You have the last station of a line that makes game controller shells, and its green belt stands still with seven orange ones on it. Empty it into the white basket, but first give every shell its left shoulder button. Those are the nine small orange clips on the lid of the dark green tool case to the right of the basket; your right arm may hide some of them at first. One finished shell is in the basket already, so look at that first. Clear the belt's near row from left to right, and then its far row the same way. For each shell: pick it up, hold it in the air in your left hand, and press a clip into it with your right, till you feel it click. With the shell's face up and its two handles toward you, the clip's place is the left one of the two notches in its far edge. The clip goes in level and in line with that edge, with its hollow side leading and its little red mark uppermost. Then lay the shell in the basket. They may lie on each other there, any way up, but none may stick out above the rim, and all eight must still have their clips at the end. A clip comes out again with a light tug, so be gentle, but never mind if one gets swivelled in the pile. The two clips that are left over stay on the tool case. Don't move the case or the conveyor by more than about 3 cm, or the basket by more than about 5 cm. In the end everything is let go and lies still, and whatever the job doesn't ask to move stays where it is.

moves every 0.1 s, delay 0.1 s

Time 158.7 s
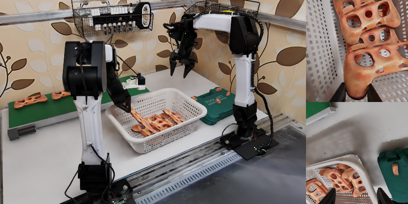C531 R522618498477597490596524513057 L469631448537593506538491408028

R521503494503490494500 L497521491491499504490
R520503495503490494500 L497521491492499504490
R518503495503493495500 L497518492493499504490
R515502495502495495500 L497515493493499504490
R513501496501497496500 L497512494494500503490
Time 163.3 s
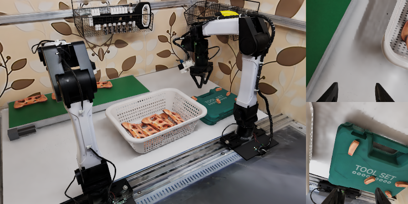C531 R550627491511599487559504581052 L426619452525586544582505443050

R521506495499479494500 L456513522512487496500
R521507495499479494500 L455513522512487496500
R520506496499479494500 L454512523512487496505
R520507497499479495500 L453511523513487497505
R519507498499480495500 L454510522513487497500
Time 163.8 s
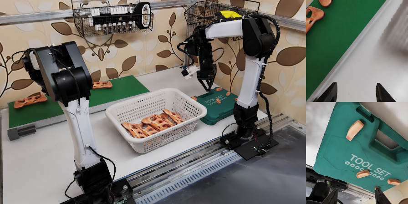C531 R558629488521597489540502592052 L409622456518580558591508460053

R519508498499480495500 L453510522513487497500
R518508499499479494500 L452510522514487497500
R518509498499479494500 L452510522514487497500
R516512499499482495500 L450509521514487498500
R514514500500484496500 L450508521514487498500
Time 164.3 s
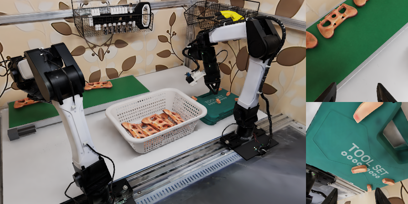C531 R565632486528596494518501598052 L392625460508572569597509479054

R512515501500486496500 L450507520514487498500
R507511502500490497500 L448505521514487499500
R503506503500493498500 L446502522515486500500
R501503503500496499500 L445499522515486501500
R502503501499497499500 L445498522516486501500
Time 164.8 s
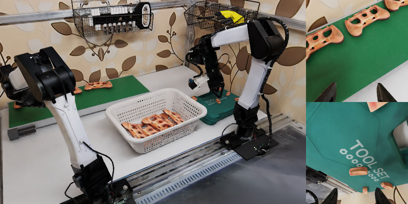C531 R568636486532595498506500600052 L376630464498565576600505499054

R502502500 L443498521515486501500
R502502499 L443499520515486502500
R502502499 L443500519514485502500
R502502499 L447501517513485502500
R501502499 L450501515512486503500
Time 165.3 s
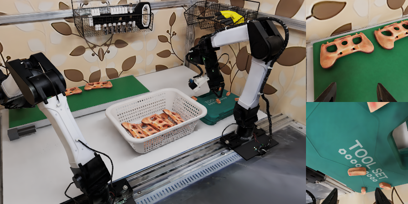C531 R568636486532595498504500600052 L359633469485555582599501517054

L456501512511488503500
L466499509509491504500
L471502508507493504500
L475504509506494505500
L475507510506494505500
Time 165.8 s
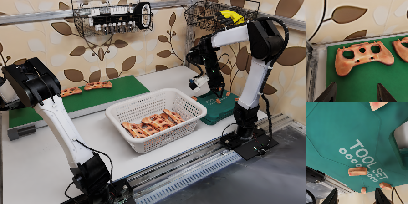C531 R568636486532595498504501600052 L349634472477549584596498528054

L478509508505494504500
L479508508505495504500
L480506508505495505500
L480504509505496505500
L481505509505496505500
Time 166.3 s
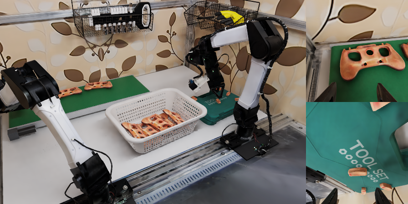C531 R568636486532595498504501600052 L346637474473548584595496532054

L484505508504497505500
L486504506504497505500
L488502505503498505500
L488501505503498505500
L489502505503498505500
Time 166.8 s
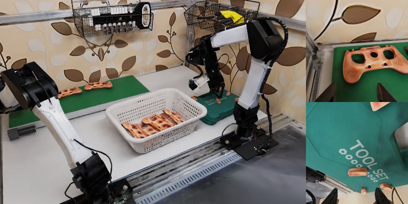C531 R568636486532595498504501600052 L344638475472547584594496534054

L489502505503498505500
L491502504503499504500
L494499503502499503500
L496496502502500503500
L497494502
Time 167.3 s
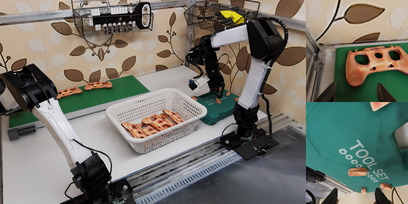C531 R568636486532595498504501600052 L342640476469545584593498535054

L499496501
hold
L501502499
L501503499
L501503499
L501503499
L501503499
L501502499
L501503499
L501503499
L501502499
R501507500500499500500 L500510502499501499500
R501514500500497500500 L499516505499503499500
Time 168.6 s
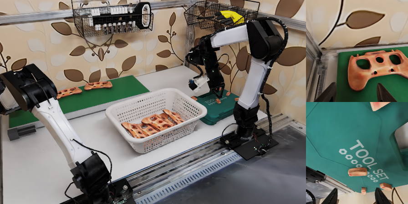C531 R568636486533595498504501600052 L341638476468542585593499535054

R501517501501497500500 L498520507499503499500
R499511504501497501500 L500514506500503500500
R498507506502497501500 L501508505501503500500
R498505506502498501500 L500501507502503501500
R500505504 L499500508502503502500
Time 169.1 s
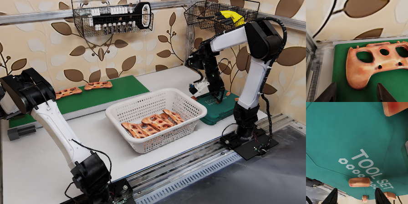C531 R569641486533594498503502600052 L340646477470545584594498534054

R500505503 L499502508502503502500
R500505503 L500503508502503502500
R500505502 L500503508502503502500
R501504502 L500501508502503502500
R500502503 L502501507501502502500
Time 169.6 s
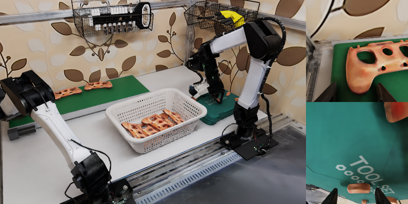C531 R569643486533595498503501600052 L339648478471544585594498533054

R500501503 L503501505
R500500503 L503501504
R500500502 L501501503
L501501503
L501501503
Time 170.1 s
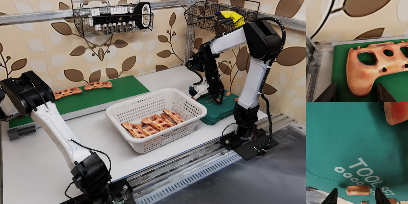C531 R569644486532595498502501600052 L339648479471544585594498533054

L501501502
L501500502
hold
L502500501
L502500501
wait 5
R500500500500499500460 L503501502
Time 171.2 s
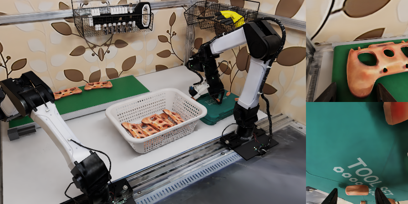C531 R569644486533595499501501600052 L339648479471543585594499533054

R500500500500499500460 L504502503
R500500500500500500467 L504502503500501499486
R500500500500500500470 L504502503500501499487
R500500500500500500470 L503502502500500499486
R500500500500500500470 L501502500500500499492
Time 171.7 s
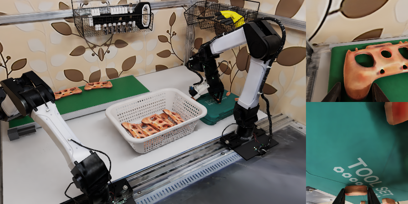C531 R569644486533595499501501600030 L340648480472543586595499532040

L499502498500499499488
L499502498500499499492
L499502498500499499488
L499502498500499499490
L499502498500499499471
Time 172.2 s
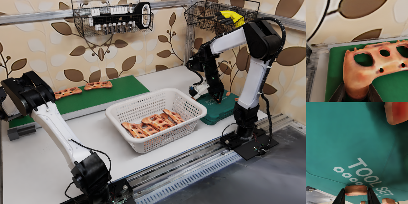C531 R569644486533595499501501600030 L340648480472543586595499531029

L499502498500499500472
R499490501501503501490 L498490497500500500472
R498480501502506503490 L497479496
R493475503504512505490 L499464497
R487472505507517508490 L501450498
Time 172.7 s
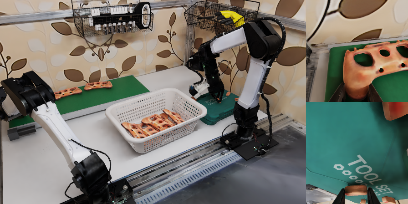C531 R569642487532595499503500600030 L340648480472543586595499532029

R487478502506516507490 L501447498
R485482501504518508490 L511439500501505504490
R482483502504520509490 L520432503502509507490
R482484503504518509490 L522436503503510508490
R480486504504519509490 L530441503503511509490
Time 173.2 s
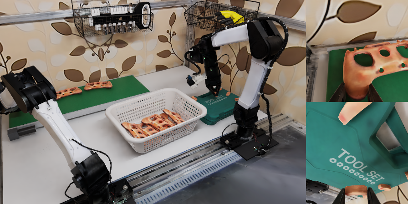C531 R565636490525597501521493597030 L342640479476547585596497529029

R478487503503520509490 L540451504502513509490
R478489503502518509490 L541462504500512507490
R476489504502519509490 L544463505501513508490
R475490504501520510490 L544461504502513509490
R476490504501518509490 L539462502502512508490
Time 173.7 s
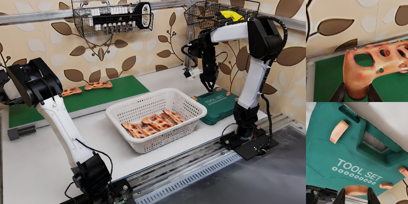C531 R559632492517598502541491591030 L355632481484546587599501517029

R475490504501519510490 L541460503503512509490
R473490504501520510490 L544461503503513509490
R475491504501518509490 L541466502502512508490
R474490505500519510490 L543465503503513509490
R473490506500520511490 L545465503503513509490
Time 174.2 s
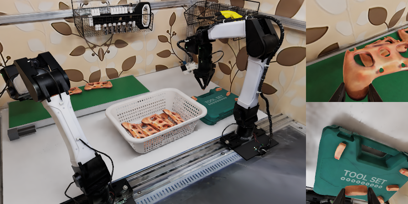C531 R552630494509600501560493580030 L370627482494547588600506503029

R474490506500518510490 L541468500502511508490
R472490507500519511490 L543467501503512508490
R471490507500520511490 L544466501503513509490
R472490507500518511490 L540470499502511508490
R471489509500519511490 L543469500502512508490
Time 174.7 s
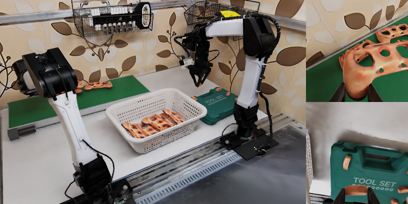C531 R546628496501600500576499565030 L385624484503547588599511490029

R469488510500520512490 L546470500502513507490
R470489510500518511490 L541472499502511507490
R469489510499519512490 L543472498502512507490
R468489510498520512490 L545472498502512507490
R470489509498518511490 L540473497502511506490
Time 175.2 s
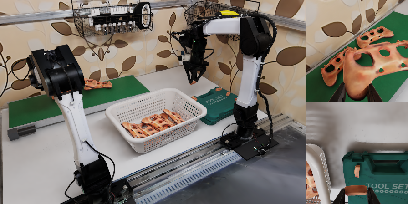C531 R539626499492600500588507548030 L400620486513549586596516477029

R469488509498518512490 L543473498503512506490
R468488509497519512490 L544473497503512507490
R470488510498517512490 L540475496502511506490
R468488510497518512490 L542474496502511506490
R467487510496519512490 L543473496502512507490
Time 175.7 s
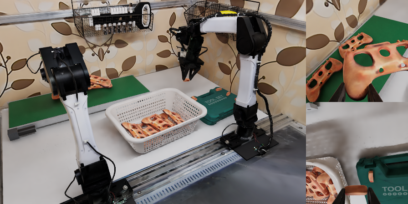C531 R532624501484599499595516528030 L415617487523550584591520463029

R469487510497517511490 L538474496502510506490
R468487510496517512490 L540473496502510507490
R467487510495518512490 L541472497503510507490
R469487509495517512490 L535472497503509507490
R467487510495517512490 L537469498504510508490
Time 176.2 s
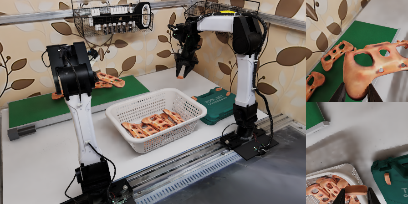C531 R524621504475597498596525507030 L432615488533553578584522450029

R467486510494518512490 L537468499504510508490
R468486510494516511490 L532466499505508508490
R467486510494516512490 L536465499505509508490
R466486509492517512490 L537465498504509508490
R468486508493515511490 L532466498504508507490
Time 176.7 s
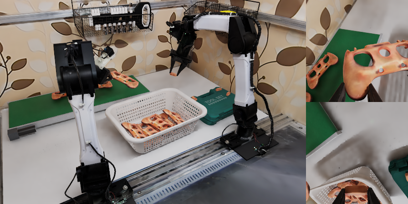C531 R517619507466594496593533486030 L447613489541556572575525439029

R466486509492516512490 L535467498504509507490
R466485508491516512490 L536471498504509507490
R468486507492515511490 L531474498504508507490
R466485506491515511490 L535478500503509507490
R466485505490515511490 L534484502502509507490
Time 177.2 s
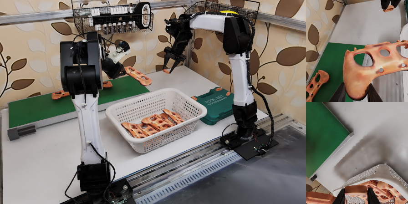C531 R509616510457590494585538465030 L462608490547557567565530430029

R467485505491514511490 L531487504502508506490
R468486502491514511490 L525499505501507505490
R469487500491513510490 L516506506500505505490
R470486499491511510490 L511507507501504505490
R472487501493510510490 L508502507502503504490
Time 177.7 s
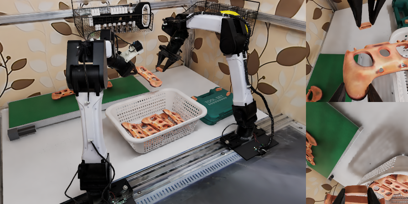C531 R501614510450586492575539447030 L474609492551560562556532423029

R475488499494508509490 L506493504503502503490
R478489497495506507490 L503487503504501503490
R479490495496504507490 L500483503505501502490
R480490495497504506490 L500484503505501502490
R480491496497504506490 L500486502504501502490
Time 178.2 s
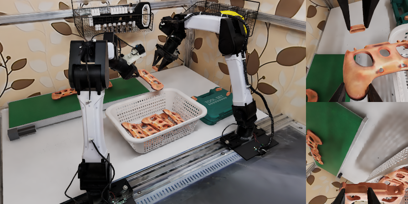C531 R497613509446584491568538437030 L476612493552561560554531422029

R481491495497503506490 L500486502504501502490
R484491496498502506490 L500488501503500502490
R486492498499501506490 L500492500
R488493499500501505490 L500496498
R489493499500500505490 L501496498
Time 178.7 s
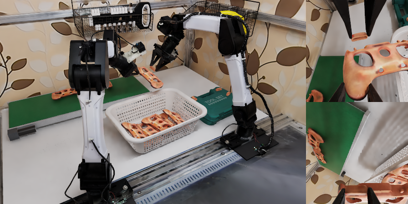C531 R494612508444582491565537434030 L475610494551560561553535422029

R490494499500500504490 L500496498
R491494498500500504490 L500495499
R492495498500500504490 L500495499
R494496499 L500495499
R497497500 L500495499
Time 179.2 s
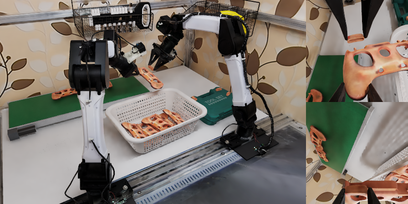C531 R492611508441581491564539434030 L476610494550561561553534422029

R500497500 L500495500
L500495500
L500496500
L500498500
hold
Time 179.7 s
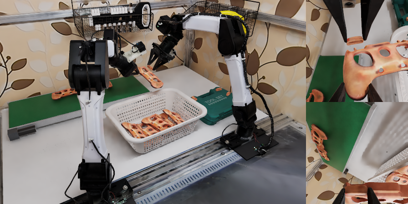C531 R491611508440580490563539434030 L476609494550561562553535423029

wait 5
R499498498501496500490
R496498496502493500490
R495498495502493500490
R492497494502494500490
R490499490500495500490 L502499501501501499490
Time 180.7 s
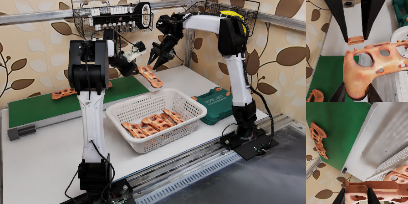C531 R491610507441580490565540436030 L476609494550560562553535423029

R487498486498495501490 L503499502
R481493475495491505490 L508497506504502499490
R476489464491489508490 L511495510506503499490
R476488464490488508490 L510495511506502499490
R472482451487485511490 L515491514509504498490
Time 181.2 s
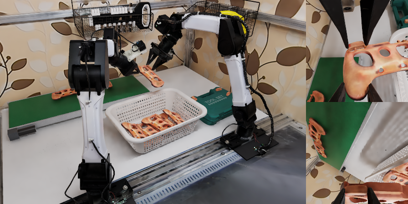C531 R490610505441580489567541438030 L476608494552560562552535422029

R467477439483481515490 L520488517511505498490
R467477439483481515490 L520488517512505498490
R469478442483482514490 L519488517511505497490
R470478442483482514490 L519488517511505497490
R470478442483482514490 L519488517511505497490
R470478442483482514490 L519488517511505497490
R475483455487486511490 L515491514509503498490
R479488465490489509490 L511494512507502499490
R482491472492491507490 L508496510505502499490
R482492473492491507490 L508497509505502499490
R485494479494493505490 L506498508504501499490
R487496483495494504490 L504500507503501499490
R489498487496495503490 L503500505502500500490
R490499489497496502490 L502501505
R491500492497497501490 L501502504
R492501494498498501490 L500503503501500500490
R494502497499498500490 L499503503
R495503499499499500490 L498504502500499500490
R496503501500500499490 L497505501
R496503501 L497505501
R496503500 L498505501
R496503500 L498505501
R496503500 L498504501
R496504500 L498505501
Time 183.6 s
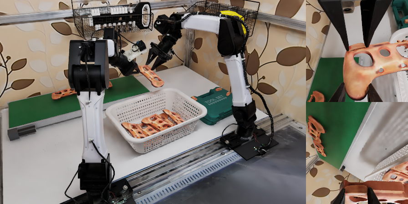C531 R489609504441580488567541438030 L476608494552559562552536422029

R496503500 L498504501
R496503500 L499504500
R496503499 L499503500
R496503499 L500503500
R496502499 L500503499
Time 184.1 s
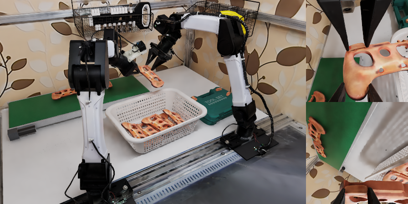C531 R489610505441580489567541438030 L476608494551559563552537423029

R497501499 L500502499
R498501498 L501502499
R499500498
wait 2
R499499499499499501528
R499500499499499501528
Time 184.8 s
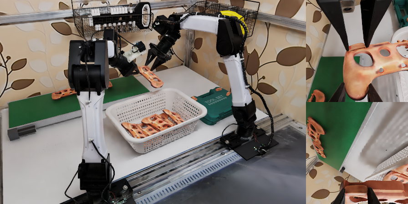C531 R488610505442580489568540438031 L476608494550559563553536423029

R499500499500499501525
R502501503
R503501504
R503501503
R502501503
R514500510500502497500
R525498517500504495500
R537502514500507490500 L498501490498502500490
R546507509500509486500 L495504481496502501490
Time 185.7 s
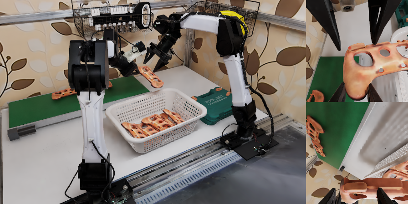C531 R490609505442580488567539437057 L476609494551559562553535423029

R547511500500509484500 L494505474495503502490
R549510492501509484500 L494508463492504504490
R549506489502510484500 L494508457491505504490
R550505490503511484500 L496512451489507505490
R539503494503509487500 L497511460490506504490
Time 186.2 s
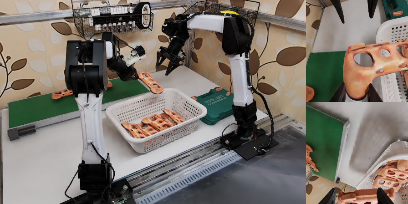C531 R505615505454588490567527430057 L475612484552565555549530418029

R539507494502510487495 L498514459489506504490
R541510493502511486495 L497516456488506505490
R547512489502512484500 L497519449486507505490
R538506493503510487500 L497514458489506504490
R538505494503511487500 L497516458489506504490
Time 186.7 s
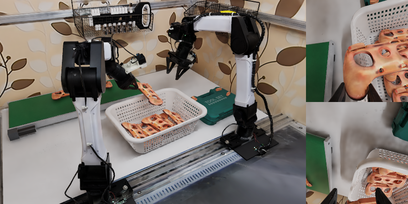C531 R517619500466594493563517424053 L476617470553573542542521412029

R541508493503511486500 L497521457488507505490
R547513490502512483500 L497526451486507505490
R540509493502510486500 L497520460489506505490
R539511493502511485500 L497522466489506505490
R540515492502511485500 L496523473490506505490
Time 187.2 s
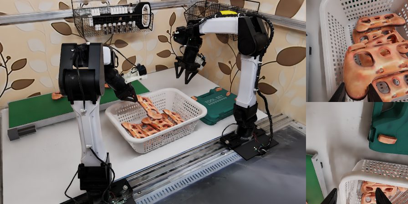C531 R527623497478597496557510419053 L476624457553580529535511407029

R541517490502511484500 L496527474490505505490
R536513494503510486500 L496527476490505505490
R527511499504509489500 L496525481491504505490
R521511501504508490500 L496521487492503505490
R518511502504507491500 L496521489493502504490
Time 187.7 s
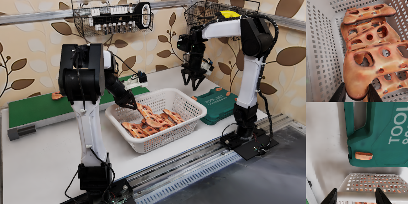C531 R536630493490599496551502414053 L476629452553582522530506405029

R516509502504506492500 L496521489493502504490
R515509502503505493500 L496520490493502504490
R515508502503505493500 L496518492494502504490
R514508501503504493500 L496518493494502504490
R514509501502504493500 L496517493495502504490
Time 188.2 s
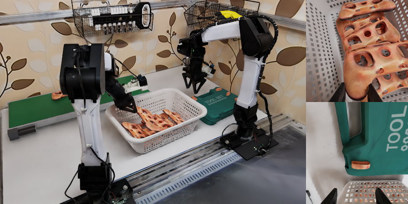C531 R538634493494600498547501412053 L475633451552583519529503404029

R514507500502504493500 L496516492495501504490
R513504501502503494500 L496514492495501503490
R512503500502503494500 L496512492495501503490
R512502500502502494500 L496511492496501503490
R512502500501502494500 L497511492496501503490
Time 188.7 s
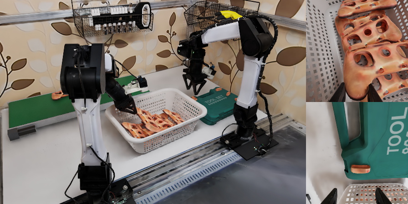C531 R539636494495600498546501411053 L475634451552583518529503404029

R512502499501502494500 L497511492495501503490
R510501499501502495500 L497509493496501503490
R509501498500501496500 L498507494497501502490
R506499498 L499504495
R504499498 L499502496
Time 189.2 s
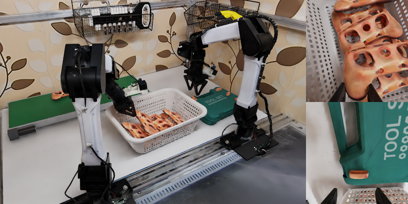C531 R541637494500600500544500410053 L474636450550585516528501404029

R502498499 L500500498
hold
hold
hold
R499498500
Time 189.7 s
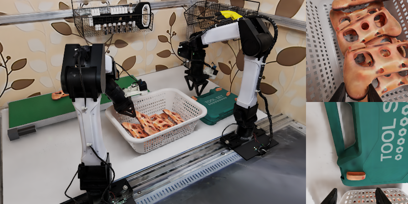C531 R542637493501600499544499410053 L474637449550585515528501404029

R498498500
R498499500
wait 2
L500499500500500500517
L500499500500500500517
L500500500500500500516
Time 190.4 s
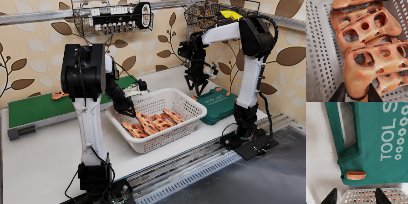C531 R542636493501600499544499410053 L474637449550585515528501404037

L500500501
hold
hold
R510499494499494501500 L499485500501497499500
R520499487499488502500 L497471500502494499500
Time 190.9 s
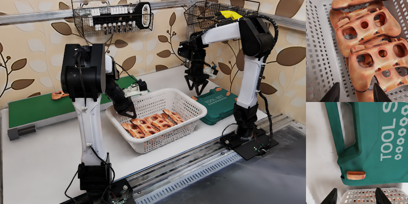C531 R542636493501600499545499410053 L474637449550585515528500404045

R528499479498482502500 L490459504505488498500
R532499477497478502500 L483450508508483497500
R525500480497479501500 L481455508509483497500
R525502480496479500500 L473465512508481496500
R526503479495478500500 L468474515507481495500
